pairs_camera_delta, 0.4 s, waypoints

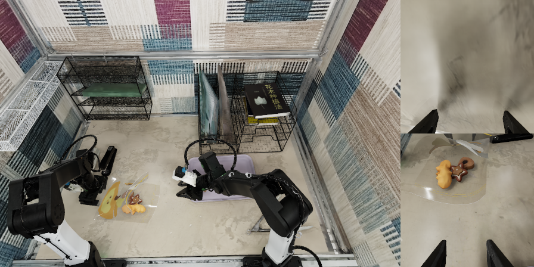R -78 222 883, -83 34 45, 8 -71 70, 44. L -426 264 941, -1 64 77, 12 -77 63, 70. Camera 909, -2 -63 -77

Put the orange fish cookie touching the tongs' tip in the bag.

R: position x=+50 y=-22 z=+4 rotation rx=+0.0 ry=-2.9 rz=-1.2 grip=-1 | L: position x=+0 y=+0 z=+0 rotation rx=+0.1 ry=+0.0 rz=+0.2 grip=+1
